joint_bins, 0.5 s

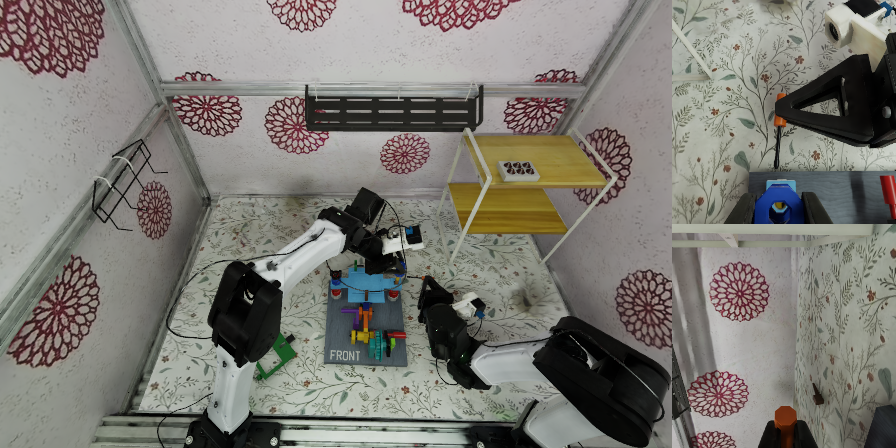R joints 44 93 20 56 44 102, 333 -147 126, 98 -3 -19, -19 0 -98, 10. L joints -35 117 102 -45 37 46, 346 -66 181, -2 -72 -69, -100 4 -1, 24. Camera -74 76 833, 65 2 -76, 2 -100 -1

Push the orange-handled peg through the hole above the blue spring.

128 128 128 128 128 128 0 128 129 119 138 128 128 0
